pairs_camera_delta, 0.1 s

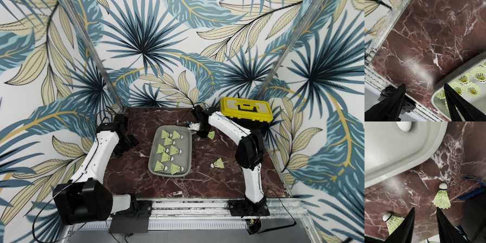R 138 87 817, 8 49 87, 40 -81 43, 41. L -299 158 685, -13 52 84, 71 -55 45, 74. Camera 798, 2 -62 -78

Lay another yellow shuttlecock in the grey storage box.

R: position x=+13 y=-24 z=+25 rotation rx=+2.2 ry=+1.1 rz=+1.2 grip=+1 | L: position x=+0 y=+0 z=+0 rotation rx=-0.1 ry=+0.0 rz=+0.0 grip=+1
